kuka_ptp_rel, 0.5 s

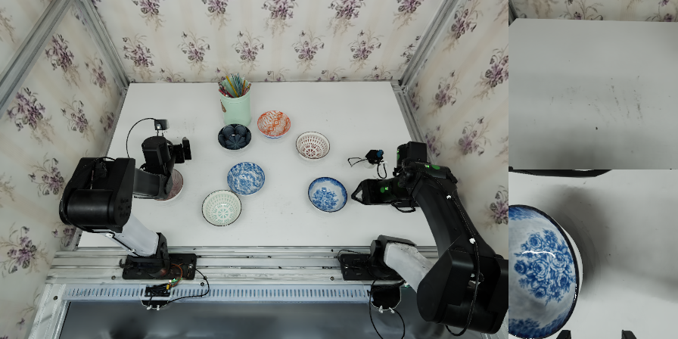R joints -11 56 36 -57 -23 -14, 182 -267 82, 28 36 -89, 15 -93 -32, 31. L joints -2 90 21 46 -8 0, 386 317 82, 92 12 -38, 11 -99 -5, 90. Camera -179 29 818, 52 1 -85, 0 -100 -1

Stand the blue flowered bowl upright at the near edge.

R: PTP_REL {A1 2.49, A2 0.92, A3 2.10, A4 -1.75, A5 0.33, A6 1.80}
R: GRIP(31.9)
